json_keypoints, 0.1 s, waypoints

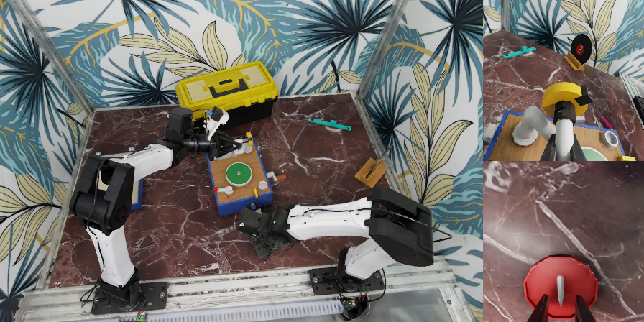R 116 -86 22, 15 9 -98, 40 -92 -2, 26. L 386 -22 176, 7 -97 -25, -92 -16 37, 13. Camera -139 -7 882, 55 -3 -84, -8 -100 -1
{"right": {"points": [98.3, -97.0, 140.6, 107.0, -65.3, 22.9, 125.6, -107.6, 22.0]}, "left": {"points": [378.2, 94.4, 205.8, 370.8, -24.1, 181.9, 401.4, -18.9, 169.6]}}

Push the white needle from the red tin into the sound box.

{"right": {"points": [98.1, -96.4, 135.8, 106.8, -64.7, 18.2, 125.9, -105.7, 17.2]}, "left": {"points": [377.7, 94.8, 206.0, 377.0, -22.7, 179.4, 395.3, -19.4, 172.1]}}
